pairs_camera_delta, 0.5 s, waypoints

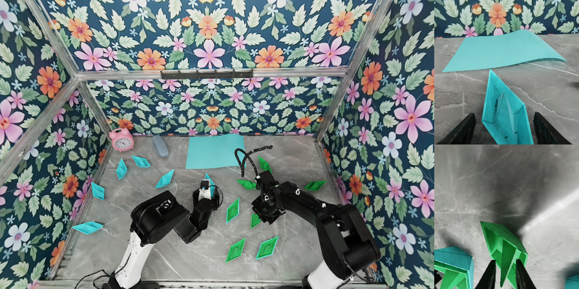R 169 288 886, -18 57 80, 65 68 -34, 21. L -38 201 983, 14 -55 82, 99 8 -11, 66. Camera 910, -3 -65 -76

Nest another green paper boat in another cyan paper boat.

R: grip=-12 | L: position x=+0 y=+2 z=+1 rotation rx=-0.3 ry=+0.1 rz=+0.5 grip=-18
